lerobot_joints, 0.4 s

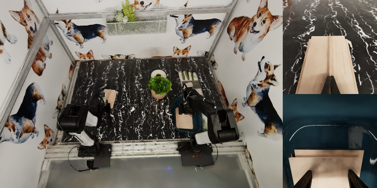R joints 6 79 36 -36 2 12, 232 -283 23, 17 -3 -98, -9 -100 1, 58. L joints -6 94 11 53 3 2, 333 262 30, 85 -14 -51, -16 -99 0, 2. Camera -191 1 983, 52 1 -86, -3 -100 -3
{"right_j1.pos": 5.6, "right_j2.pos": 78.8, "right_j3.pos": 35.8, "right_j4.pos": -36.5, "right_j5.pos": 2.3, "right_j6.pos": 12.4, "right_grip.pos": 63, "left_j1.pos": -6.3, "left_j2.pos": 93.9, "left_j3.pos": 10.6, "left_j4.pos": 53.1, "left_j5.pos": 3.1, "left_j6.pos": 1.8, "left_grip.pos": 2}

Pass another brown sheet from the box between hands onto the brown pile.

{"right_j1.pos": 6.4, "right_j2.pos": 80.5, "right_j3.pos": 34.5, "right_j4.pos": -36.9, "right_j5.pos": 2.4, "right_j6.pos": 12.6, "right_grip.pos": 49, "left_j1.pos": -6.3, "left_j2.pos": 94.2, "left_j3.pos": 9.9, "left_j4.pos": 53.5, "left_j5.pos": 3.2, "left_j6.pos": 1.6, "left_grip.pos": 43}
